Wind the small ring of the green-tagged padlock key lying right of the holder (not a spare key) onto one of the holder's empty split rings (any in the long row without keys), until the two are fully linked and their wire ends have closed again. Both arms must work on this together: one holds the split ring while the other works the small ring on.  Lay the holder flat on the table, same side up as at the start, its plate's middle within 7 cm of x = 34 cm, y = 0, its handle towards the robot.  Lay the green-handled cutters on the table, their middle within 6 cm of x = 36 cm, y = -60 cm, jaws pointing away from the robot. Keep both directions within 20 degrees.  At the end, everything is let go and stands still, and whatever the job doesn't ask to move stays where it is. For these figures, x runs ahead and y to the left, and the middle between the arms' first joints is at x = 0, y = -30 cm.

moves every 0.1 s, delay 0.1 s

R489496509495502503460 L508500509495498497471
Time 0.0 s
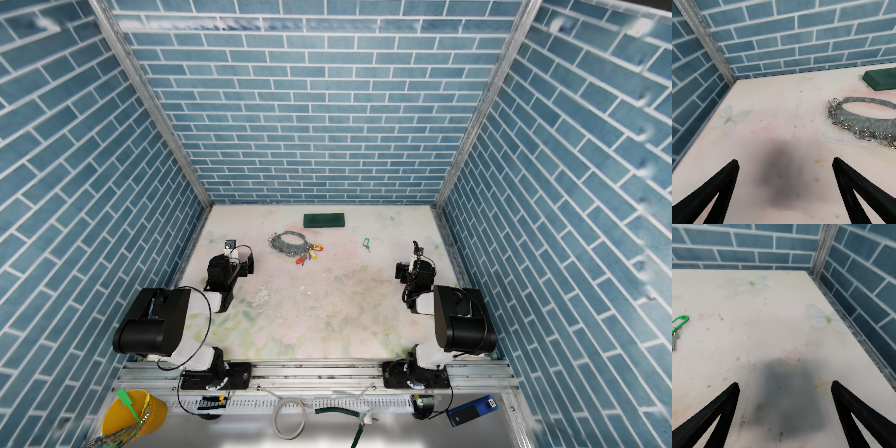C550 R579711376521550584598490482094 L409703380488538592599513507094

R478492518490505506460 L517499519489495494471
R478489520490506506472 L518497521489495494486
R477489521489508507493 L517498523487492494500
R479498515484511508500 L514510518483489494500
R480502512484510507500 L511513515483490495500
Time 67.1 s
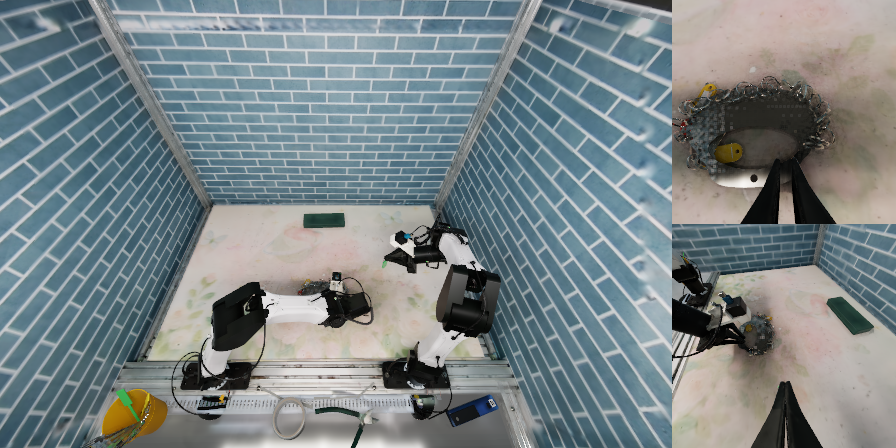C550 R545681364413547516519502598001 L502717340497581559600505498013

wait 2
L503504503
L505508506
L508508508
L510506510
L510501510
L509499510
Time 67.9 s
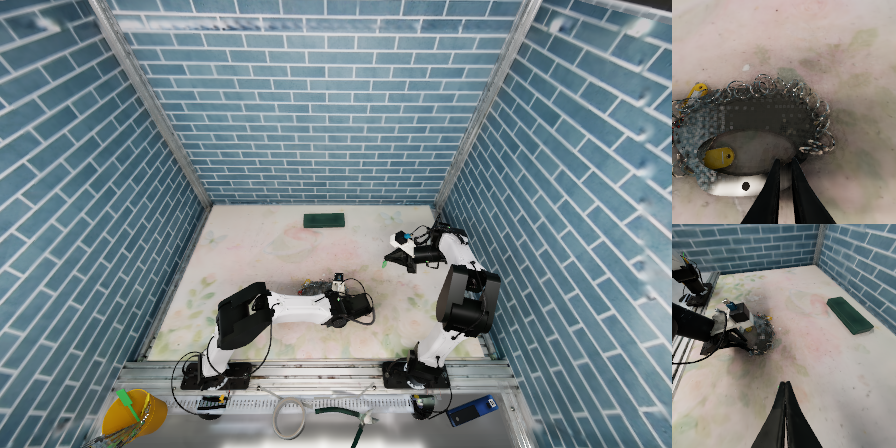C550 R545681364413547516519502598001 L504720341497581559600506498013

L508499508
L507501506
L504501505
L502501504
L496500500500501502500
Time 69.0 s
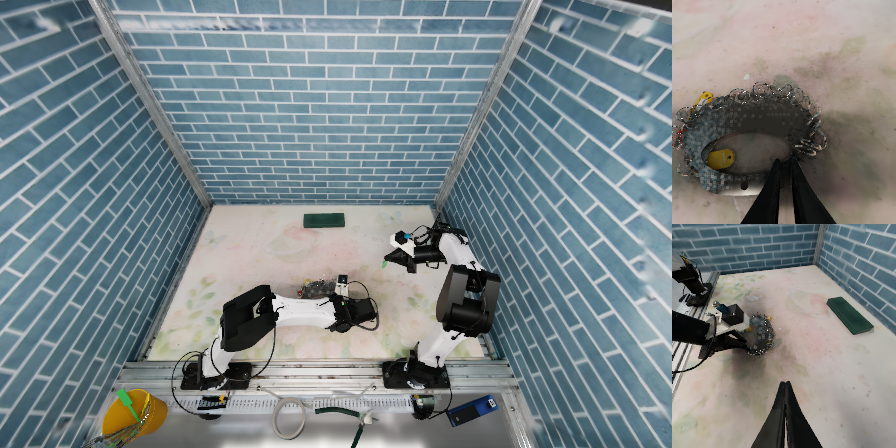C550 R545681364413547516519502598001 L506719339492574567599515495013

L505498495512499513500
L499496498509498510500
L498495500508498509500
L498495500507498509500
L501497499507499509500
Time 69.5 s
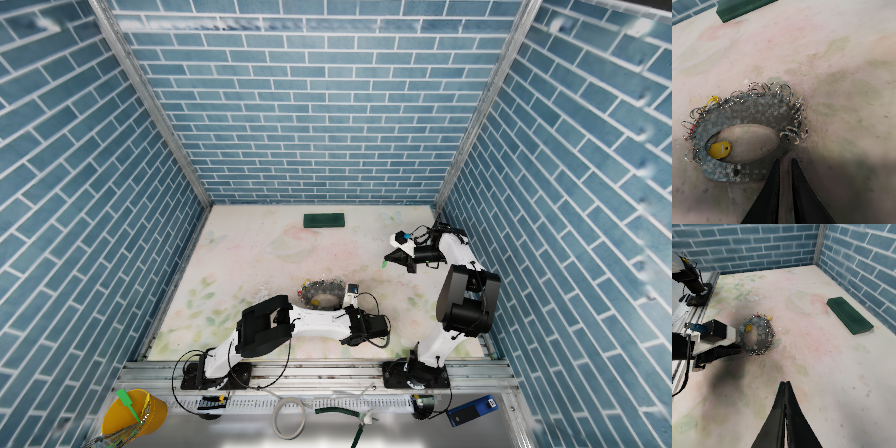C550 R545681364413547516519502598001 L510719337485565575597526498013

L500499498507500509500
L499500499509500512500
L499500501511500514500
L498499502511500513500
L494498501508500511500
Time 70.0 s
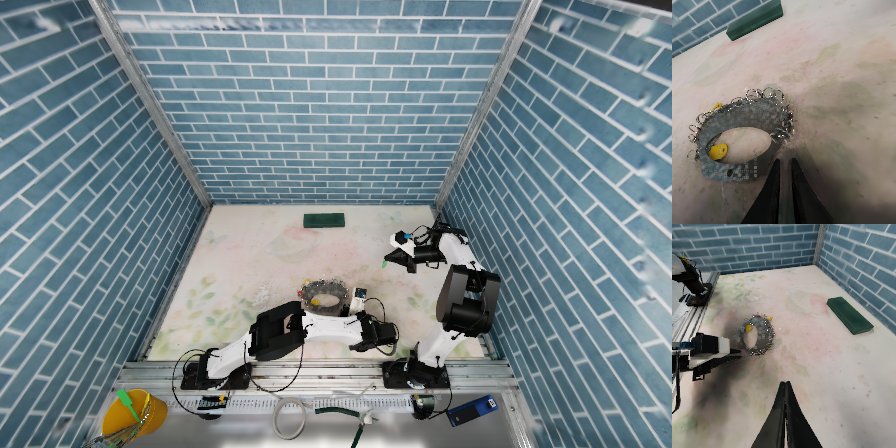C550 R545681364413547516519502598001 L513720337480555581594535500013

L491496502505499508500
L493494502503499505500
L494496502502499504500
L494498501501500504500
L495499501
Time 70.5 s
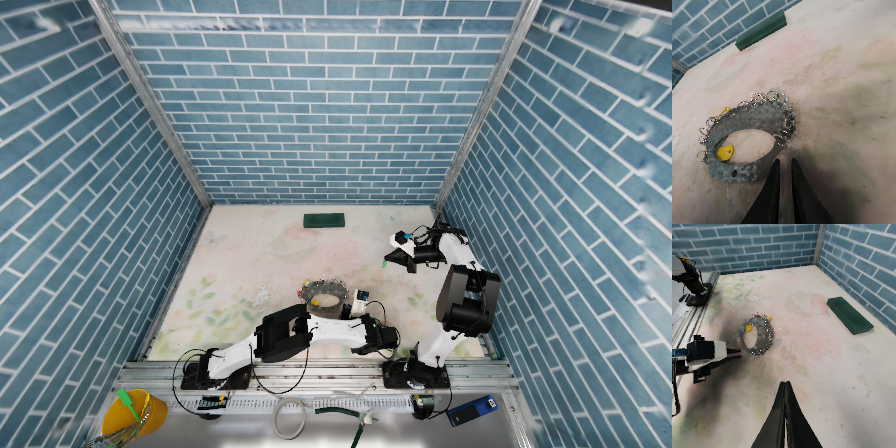C550 R544681364413547516519502598001 L512719337477551583592540501013

L497500500
L498501500
hold
hold
hold
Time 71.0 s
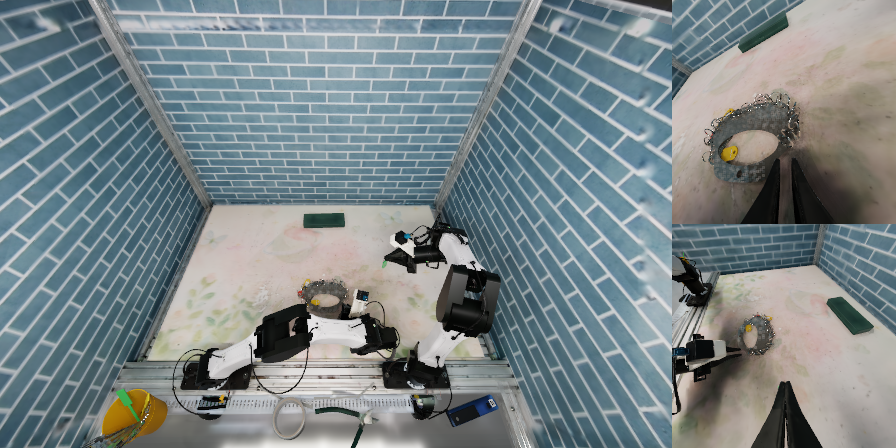C550 R544681364413547516519502598001 L512719337476550583591541501013

L493502500500500500493
L487502501500500500493
L484502506
L489495510500500497500
L498488511500500493500
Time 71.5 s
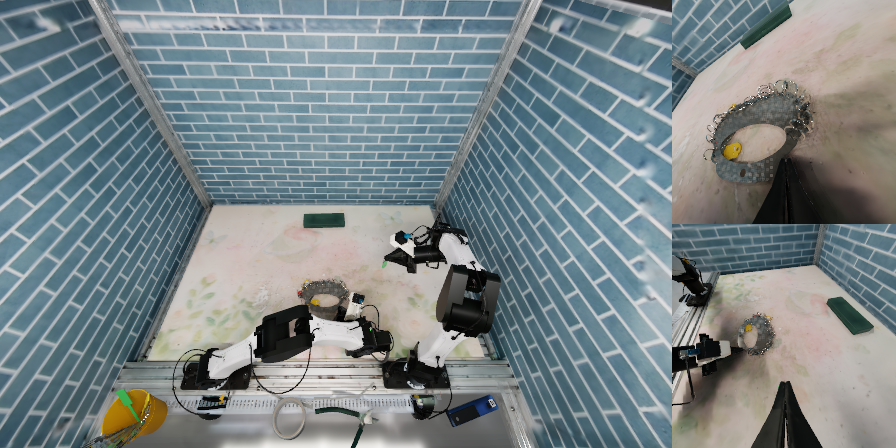C550 R544681364413547516519502598001 L506723337474548584589547501003

L502489514499499493500
L505490514499500494500
L506490511499500494500
L507490510499500494500
L508490509499500494500
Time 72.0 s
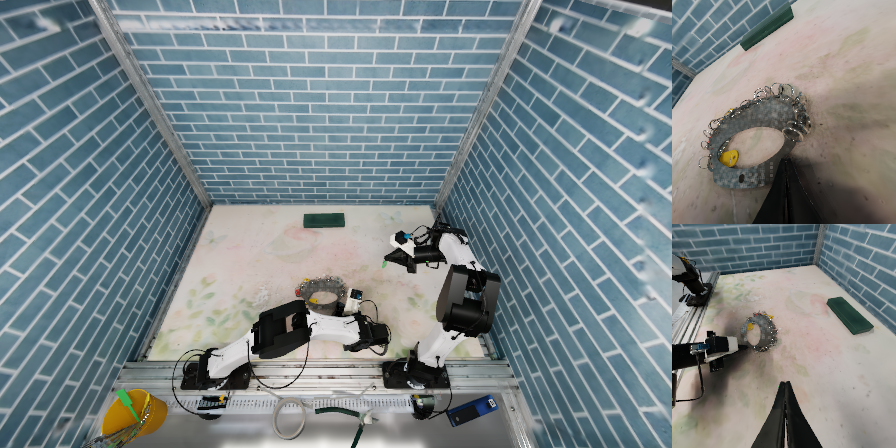C550 R544681364413547516519502598001 L506723340474549583589545501003

L509489509499500495500
L510489510499500494500
L512490508499499494500
L513492506499500494500
L511493503499500495500
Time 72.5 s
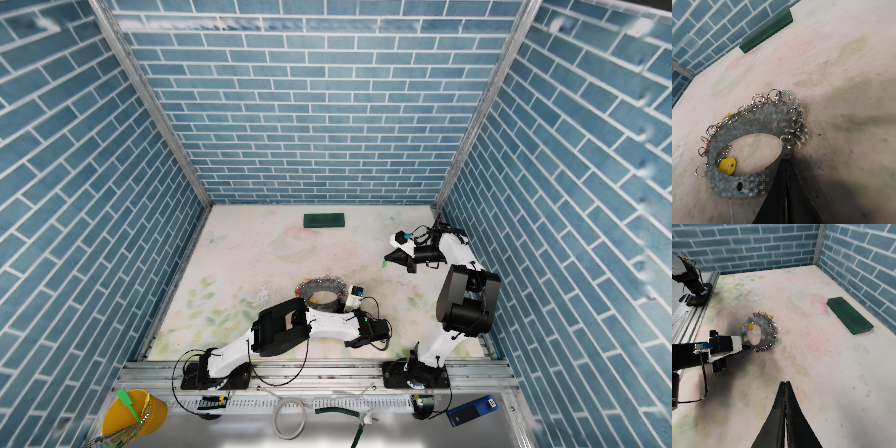C550 R544681364413547516519502598001 L508721343475549584590543501002

L506497502499500497500
L504499501
L504499501
L504499501
L504499501
L504499501
L503499501
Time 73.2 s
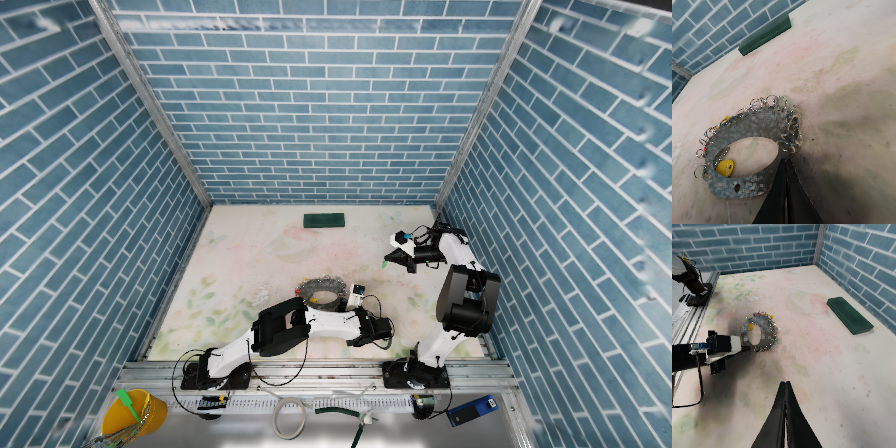C550 R544681364413547516519502598001 L509720343476549584591542501002

L502500501
hold
hold
hold
hold
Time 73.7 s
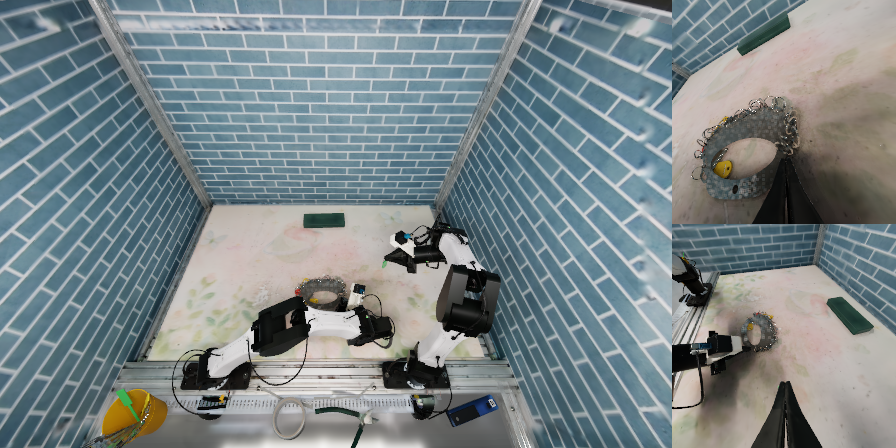C550 R544681364413547516519502598001 L509720343476550583591541501002

hold
hold
L498496496495498495500
L496493493489495490500
L491490495485493486500
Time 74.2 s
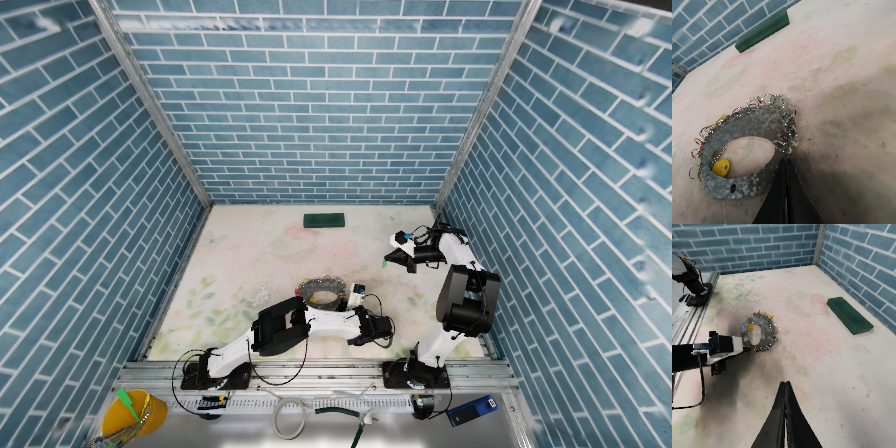C550 R544681364413547516519502598001 L510722343477554581592540500002

L486486498483492483500
L484487502483492482500
L488494504482492481500
L495500504482492481500
L499504504482493481500
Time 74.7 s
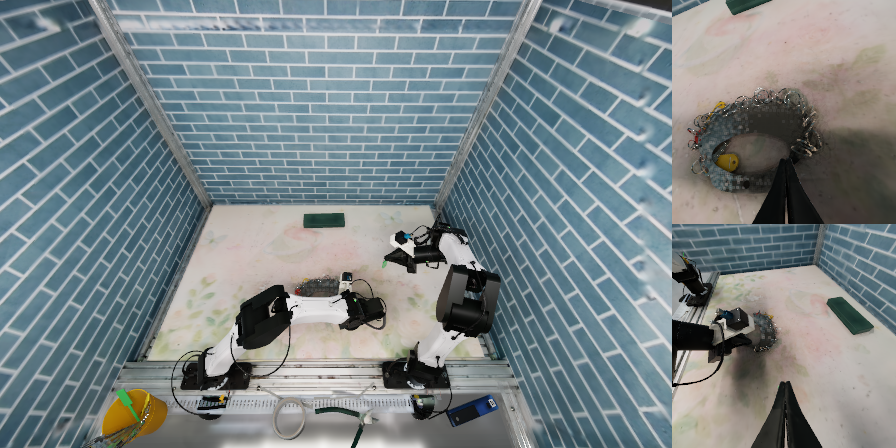C550 R544681364413547516519502598001 L504719346481573565598521505002

L503504502487496486500
L505501501492498491500
L507498499496500494500
L507496500498501496500
L508495503499500496500
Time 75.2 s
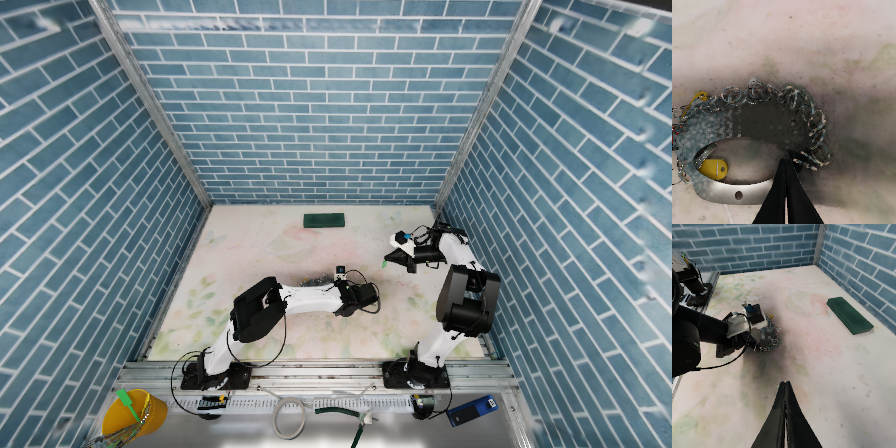C550 R544681364413547516519502598001 L504721347485582555599513507002

L508494505500500497500
L509495504
L508499502
L504502500
L501505498
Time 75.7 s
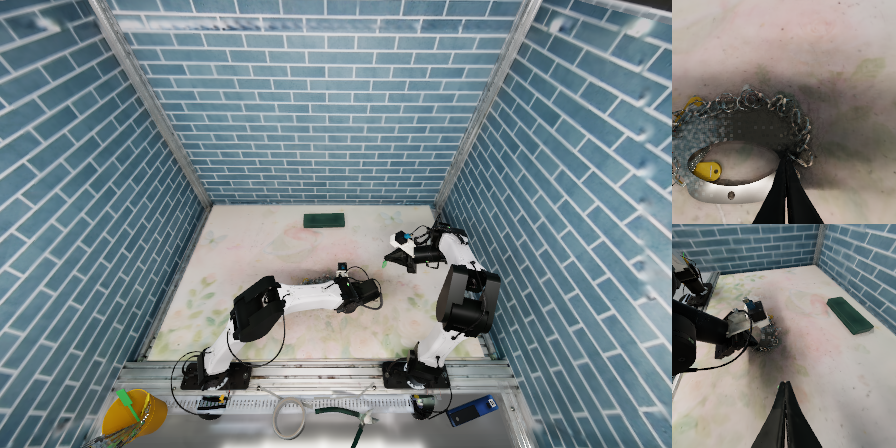C550 R544681364413547516519502598001 L507718349489582556599508508002

L499506497
L499506497
L499506498
L500506498
L500505498
L500503498
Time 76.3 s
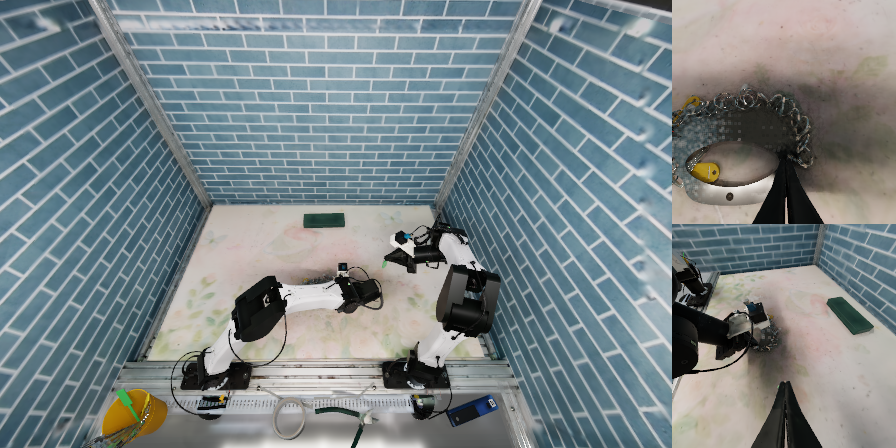C550 R544681364413547516519502598001 L507720349488582556599510508002

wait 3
L498498499
L495497498
L493494494502500502500
L491492489503500504500
L492488485507499508500
L494485483511499512500
L499485485514498514511
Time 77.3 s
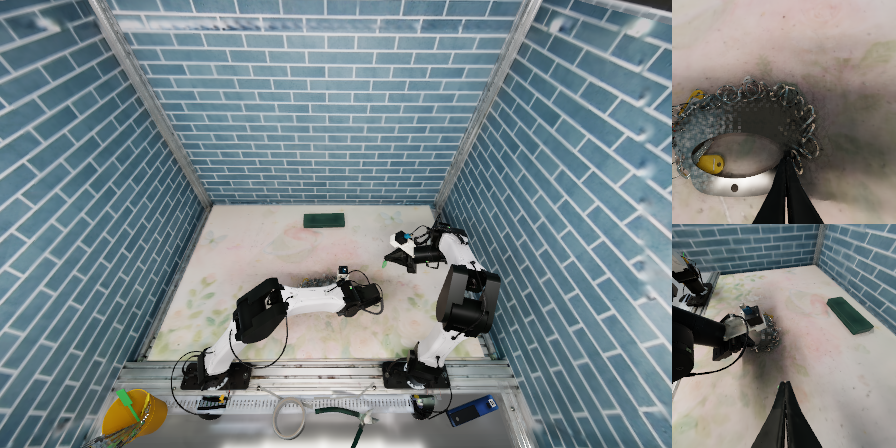C550 R544681364413547516519502598001 L506719344483581557599516506002

L501490490515497515511
L496495496513496514506
L491498500513496515500
L492496503513496514500
L495494504513497513500
